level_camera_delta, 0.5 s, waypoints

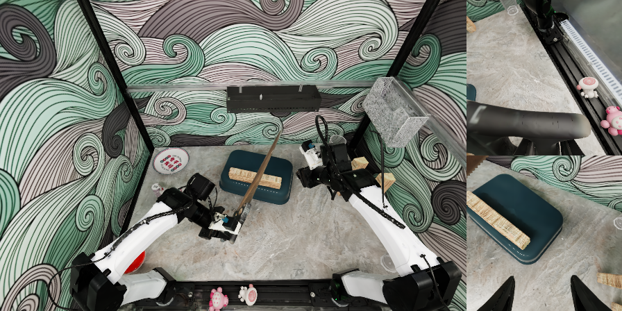R 246 631 484, -20 70 69, 92 -10 37, 60. L -29 687 275, 71 67 -22, -40 13 -91, 27. Camera 897, -2 74 67, 100 3 0

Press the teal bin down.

R520480434504492498500 L481529500512512525473
